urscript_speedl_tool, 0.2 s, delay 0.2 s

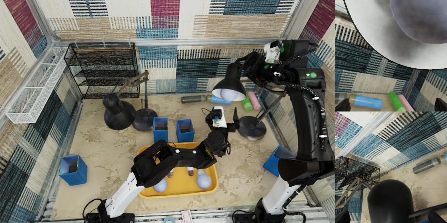R 291 443 596, -43 46 78, 71 70 -1, 80. L 245 620 540, 26 -24 94, 87 -35 -33, 86. Camera 886, 0 76 65, 100 0 0

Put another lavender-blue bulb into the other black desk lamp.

speedl(in_tool([-0.028, -0.044, -0.038, -0.09, 0.14, -0.43]), a=5) # right
rq_move(35) # right
speedl(in_tool([-0.030, -0.109, 0.088, 0.28, -0.17, -0.08]), a=5) # left
rq_move(16) # left
